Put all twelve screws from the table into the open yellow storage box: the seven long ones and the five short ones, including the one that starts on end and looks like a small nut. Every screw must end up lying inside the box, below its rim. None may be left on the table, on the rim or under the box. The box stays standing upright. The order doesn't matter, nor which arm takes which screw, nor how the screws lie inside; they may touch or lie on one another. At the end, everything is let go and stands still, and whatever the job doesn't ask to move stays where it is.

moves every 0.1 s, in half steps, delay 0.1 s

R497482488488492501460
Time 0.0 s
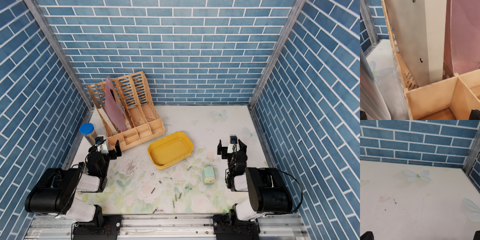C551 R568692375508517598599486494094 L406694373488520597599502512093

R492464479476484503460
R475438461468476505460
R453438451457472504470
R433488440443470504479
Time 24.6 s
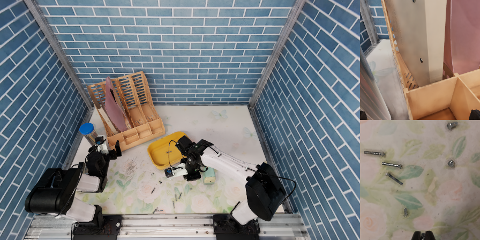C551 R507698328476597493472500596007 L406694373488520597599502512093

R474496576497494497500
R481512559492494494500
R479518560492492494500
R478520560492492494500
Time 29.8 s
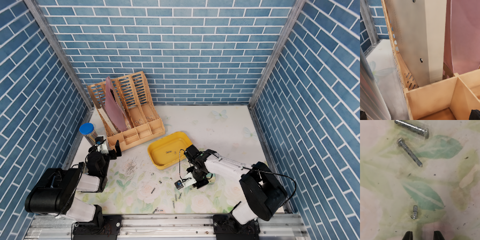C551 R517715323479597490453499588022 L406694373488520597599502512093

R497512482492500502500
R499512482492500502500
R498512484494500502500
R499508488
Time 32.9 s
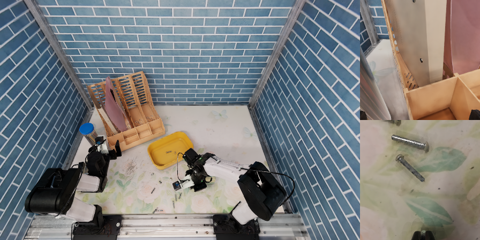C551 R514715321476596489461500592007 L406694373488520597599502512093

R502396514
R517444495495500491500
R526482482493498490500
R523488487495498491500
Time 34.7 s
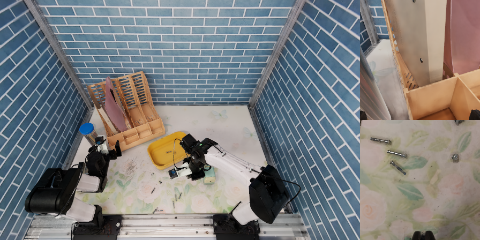C551 R510697327476597492466499594007 L406694373488520597599502512093

R458504556496534499500
R447500571496538499500
R443502576496540501500
R442506575496540501500
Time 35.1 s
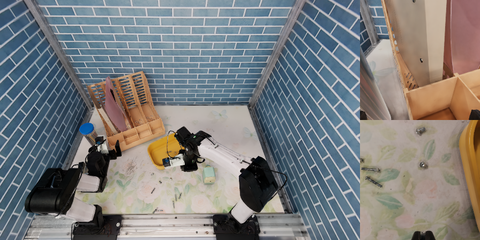C551 R503695337474596495480499598007 L406694373488520597599502512093

R444510574496540501500
R442518575498542501500
R443526576498542501500
R442532575498542501500
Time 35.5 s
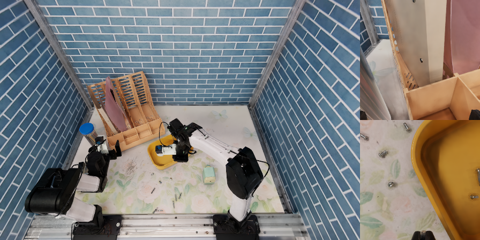C551 R495695348473596500498500600007 L406694373488520597599502512093

R444546574498542501500
R445558570498540501500
R446564567499540502500
R448576560501540502500
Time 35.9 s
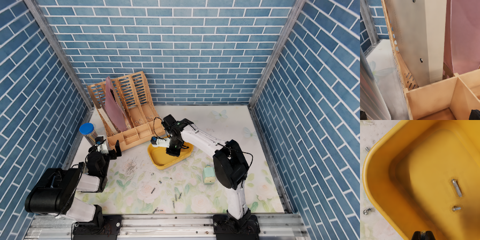C551 R488700359474596503517501598007 L406694373488520597599502512093

R451582555503540503500
R451586553503540503500
R453584548504544505500
R457582545506550507500
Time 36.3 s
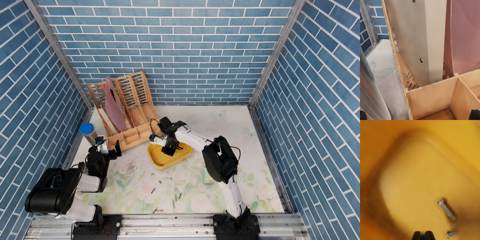C551 R483711366476597507535502594007 L406694373488520597599502512093

R467562530506538507500
R474546520505526505500
R489512497502516501521
R498486480499512498521
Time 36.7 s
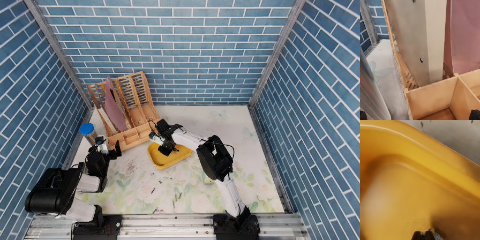C551 R480716371475596514550500586010 L406694373488520597599502512093

R509456452497510497513
R520424432498508499500
R529406413500508500500
R535408405502508499500
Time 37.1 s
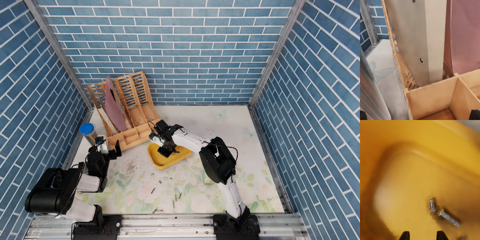C551 R481709365477596514553500585027 L406694373488520597599502512093

R537444402499510496500
R537478404496510495500
R534502416495510495500
R532526420496510495500
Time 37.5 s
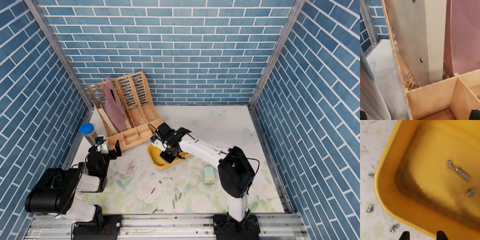C551 R487697350477596515555500584027 L406694373488520597599502512093

R524538425499510498500
R516542433502508499500
R505548453503508503500
R493546475505510505500
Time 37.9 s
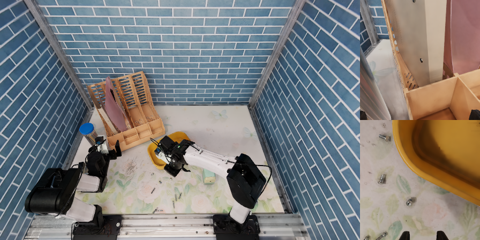C551 R493702336482598511556501583027 L406694373488520597599502512093

R489544484506510507500
R487538489506508507500
R486534494506506507500
R487528497505506505500
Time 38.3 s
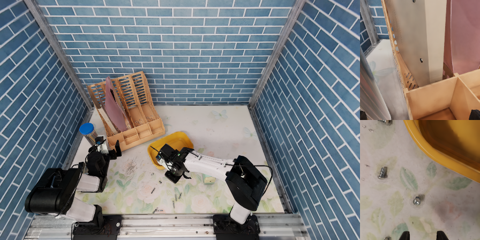C551 R494709332482598512559501581027 L406694373488520597599502512093

R487526499505506505500
R489528497505506503500
R493530496502504501500
R493532496
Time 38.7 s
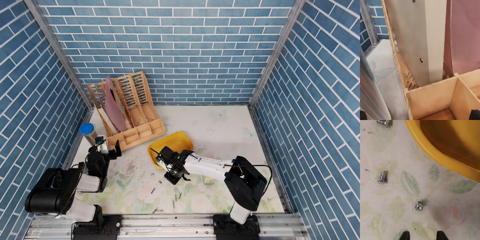C551 R493710332481597513560501580027 L406694373488520597599502512093

R493536496502504499500
R495534495
R496532495
R497528497
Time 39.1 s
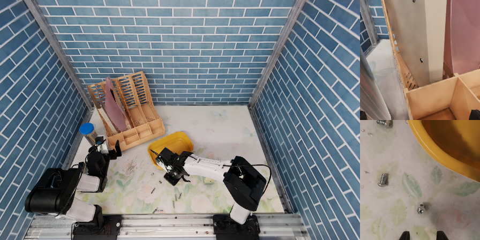C551 R492712331480597514561501580027 L406694373488520597599502512093

R498526499
R499526496
R499522496
R499512498
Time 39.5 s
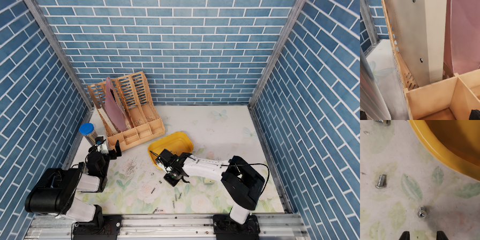C551 R492714331481597514561500579027 L406694373488520597599502512093

R497502503
hold
hold
hold
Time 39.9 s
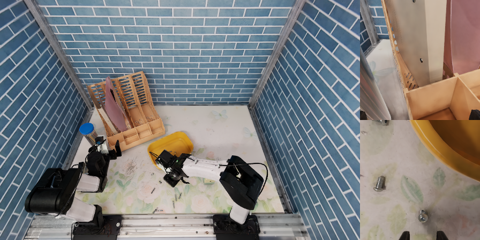C551 R491715331481597515562500579027 L406694373488520597599502512093

hold
R497514503
R491528507
R492532508
R491530507
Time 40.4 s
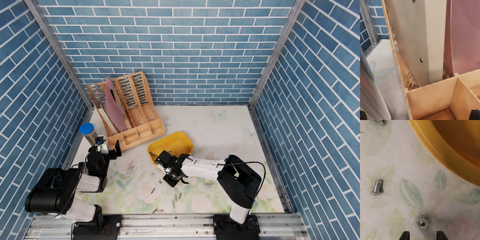C551 R491718332482597514562500579027 L406694373488520597599502512093

R491520507
R492516508
R495518505
R501518502
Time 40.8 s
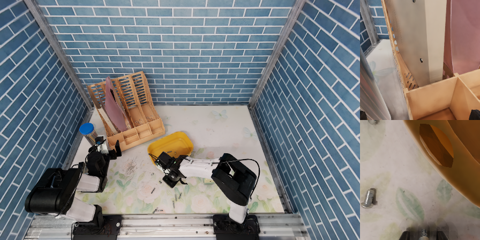C551 R490721332482597514561500579027 L406694373488520597599502512093

R502514501
R504512499
R504512499
R506512498
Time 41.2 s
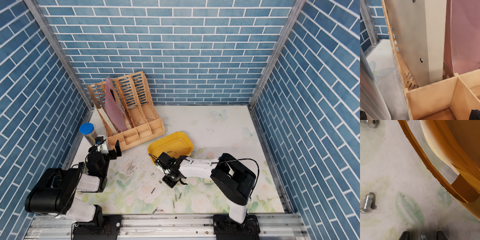C551 R490722333481597515561500579027 L406694373488520597599502512093

R506512498
R508512498
R508512498498500499478
R508512498498500499478
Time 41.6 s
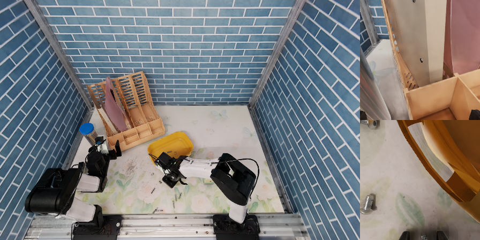C551 R489722333480597515561500579021 L406694373488520597599502512093

R508494500499500496491
R506476500
R507444502
R503408510
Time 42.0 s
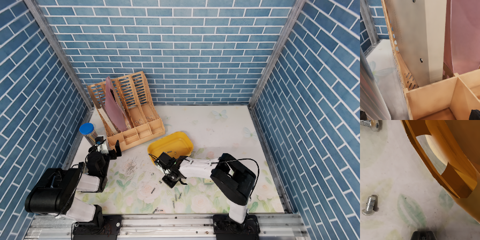C551 R489722332481597515561500579008 L406694373488520597599502512093

R498370523
R495342535
R503376526
R514426506
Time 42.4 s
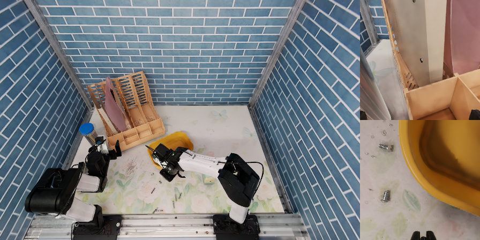C551 R487706337480597516562500578008 L406694373488520597599502512093

R522470490496498495500
R520482488495498495500
R509478495
R504476499
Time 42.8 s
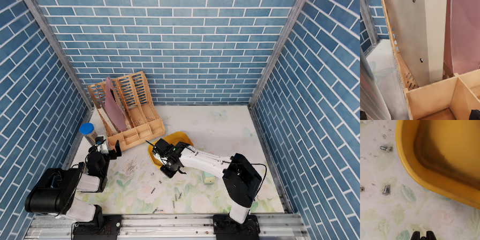C551 R489703337483597514563499578008 L406694373488520597599502512093

R500476500
R497476503504498505500
R495480505504498507500
R495488505
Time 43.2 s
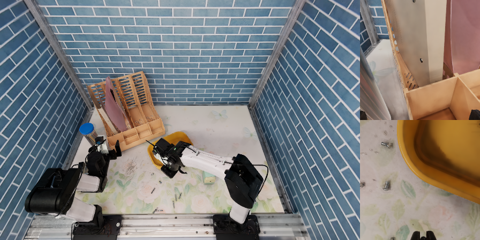C551 R490701336483597514562499579008 L406694373488520597599502512093

R497496503
R496502501
R496502499
R496502499
R496502499
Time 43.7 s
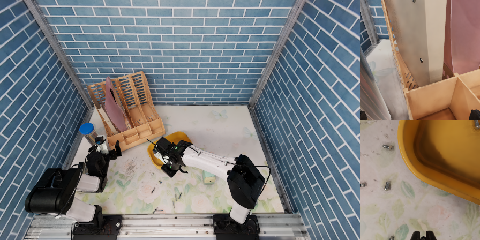C551 R490700337482597515561499579008 L406694373488520597599502512093

R496502501
hold
hold
hold
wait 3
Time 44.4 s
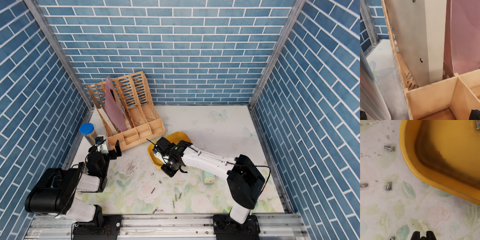C551 R489699337481597515561500579008 L406694373488520597599502512093

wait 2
R502504499
R489498526499504498500
R477492552
R471498575499506498500
R478510577496506495500
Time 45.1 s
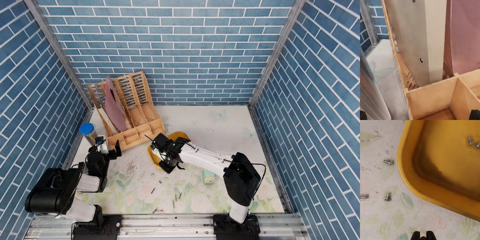C551 R485697343479596517563500578008 L406694373488520597599502512093

R485522565494504493500
R483536559494502493500
R484548554494502493500
R484552552494502493500
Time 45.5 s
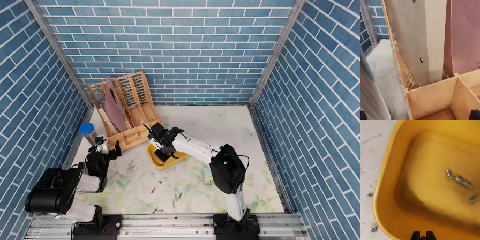C551 R480700356480596518565500576008 L406694373488520597599502512093

R485564550495502495500
R486570547496502495500
R487574543497502497500
R486572537499504498500
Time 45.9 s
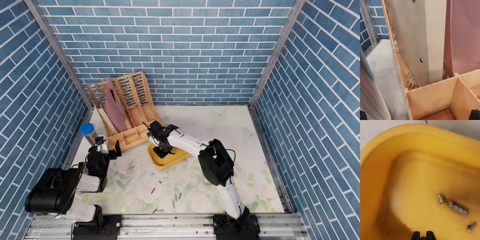C551 R477709364482597516567500574008 L406694373488520597599502512093

R486570533500506500500
R492550523
R494532516
R499488496500504500514
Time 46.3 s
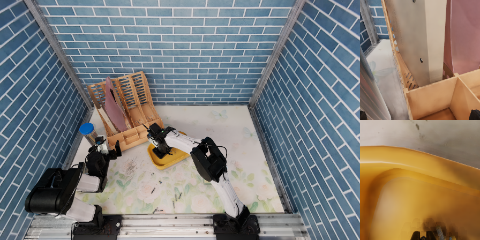C551 R475719368483597516568500574008 L406694373488520597599502512093

R503454481500506500514
R507420452500508500510
R513388428500510500500
R515372400502510499500
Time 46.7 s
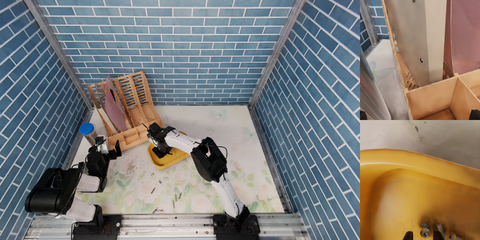C551 R475715367483597516569500572021 L406694373488520597599502512093

R525382383499510498500
R535432382496512493500
R541472389495512489500
R542498397494514487500
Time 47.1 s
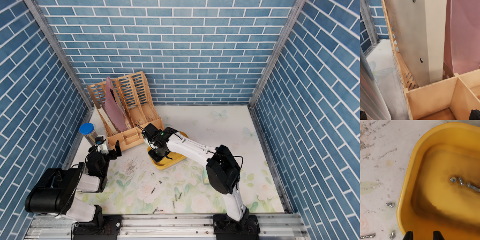C551 R474696351478596518570502572021 L406694373488520597599502512093

R533522410497514490500
R525538420500514494500
R518548431501514498500
R508554454504514499500
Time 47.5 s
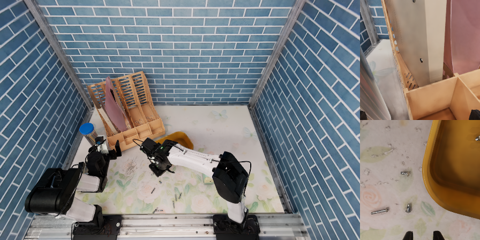C551 R478700335484598515572501570021 L406694373488520597599502512093

R499550473507512502500
R497542488507512504500
R498538494507510502500
R499534496506510500500
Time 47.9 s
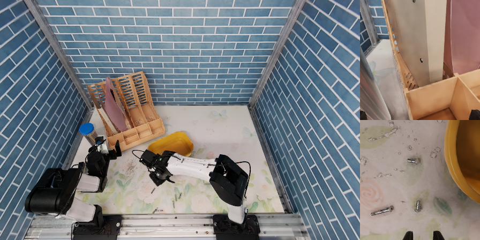C551 R477708330484597516574501567021 L406694373488520597599502512093

R501534496504508499500
R507538494503508497500
R511542495502506493500
R512542492502506491500
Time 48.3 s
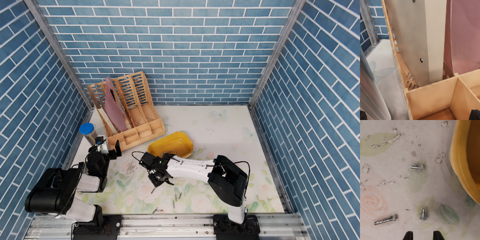C551 R476711330482597518576502565021 L406694373488520597599502512093

R510540493502506491500
R512538492502506493500
R515534494502504493500
R517530495502504491500
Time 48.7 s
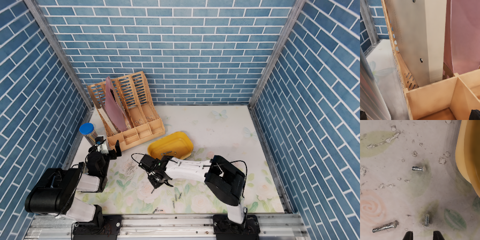C551 R475714329482597518577502564021 L406694373488520597599502512093

R516524498502504491500
R517522495502504491500
R517520495502502491500
R517520495502502491500
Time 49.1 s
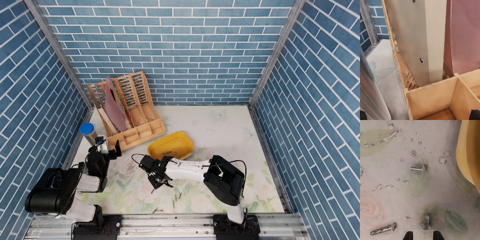C551 R475715329482597519577502564021 L406694373488520597599502512093

R515518496500502494500
R512514497
R508508498
hold
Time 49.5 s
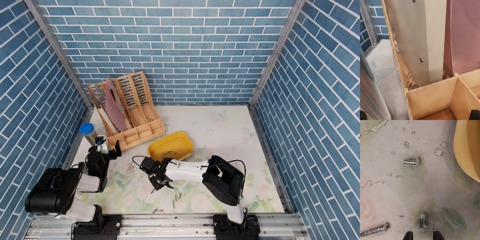C551 R477717328485597519578500563021 L406694373488520597599502512093

hold
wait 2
R496508501
R495520504
R495526504
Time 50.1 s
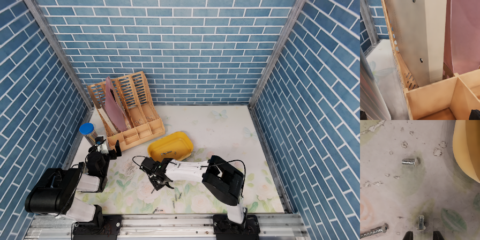C551 R477718329485597519578500563021 L406694373488520597599502512093

R497528503
R499522502
R497518503
R499516502
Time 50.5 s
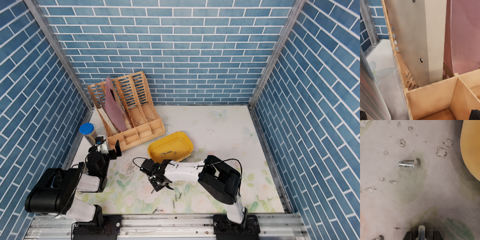C551 R477722329486597519578499563021 L406694373488520597599502512093

R501514502
R501512502
R502514499
R504512499
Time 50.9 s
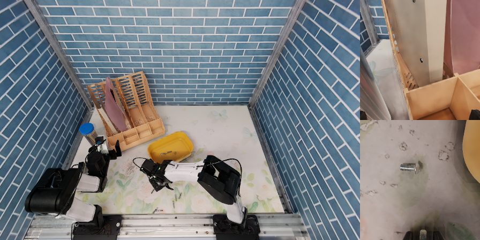C551 R476722329484597520578500563021 L406694373488520597599502512093

R504512499
R506512498
R506514498
R506512498499500496484
R506512498499500496484
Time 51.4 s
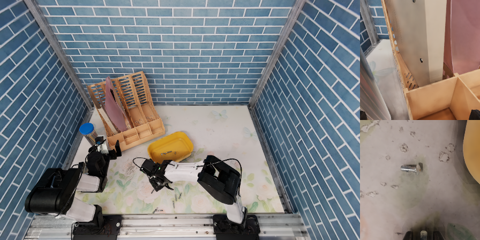C551 R476722329484597520578500563017 L406694373488520597599502512093

R506494500499500496494
R507476502
R508442506
R505408509
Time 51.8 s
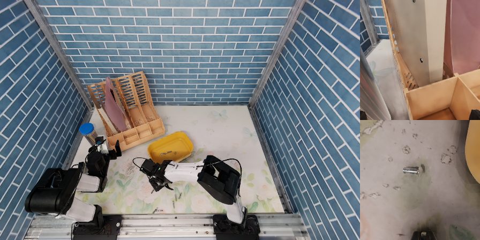C551 R476722329484597520578500563008 L406694373488520597599502512093

R502368522
R502338535
R506362529504500505500
R511404516
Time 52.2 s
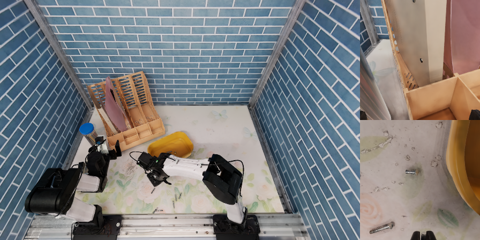C551 R475709332486597519578499562008 L406694373488520597599502512093

R518450497
R513466494
R504464499
R501464502502496506500
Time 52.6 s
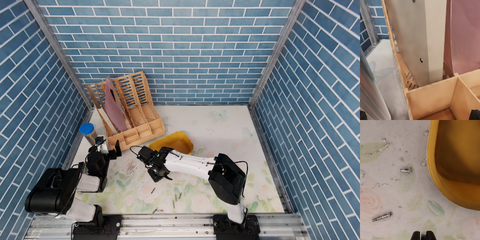C551 R477704333488598518579498562008 L406694373488520597599502512093

R495464504502498508500
R493466504502498508500
R490474503502498508500
R496490501
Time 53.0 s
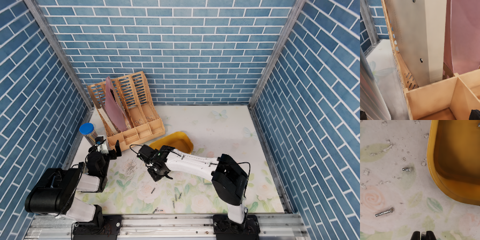C551 R477700333486597519578499563008 L406694373488520597599502512093

hold
R499506498
R501506498
R502506499
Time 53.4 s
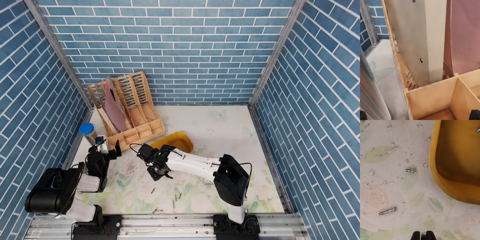C551 R476699333485597519577500563008 L406694373488520597599502512093

R502506499
R502506499
R502506499
R502506499
R502506499
R502506499
R502506499
R502506499
R502504499
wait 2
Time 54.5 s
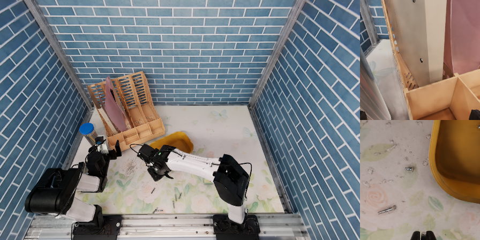C551 R477700333485597519577500563008 L406694373488520597599502512093

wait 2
R500494531500506500500
R502488560500510500500
R501492585500512500500
R499500592500510500500
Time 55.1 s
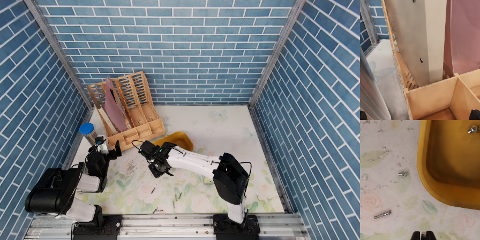C551 R478699338485597520580500560008 L406694373488520597599502512093

R500512581499506496500
R500528573497506497500
R499538571497504497500
R498542567498504499500
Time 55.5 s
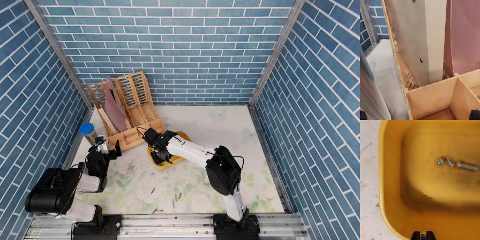C551 R479701353488597521584499554008 L406694373488520597599502512093

R493552564500504500500
R488558561502506501500
R485560558503506503500
R484562552503508503500
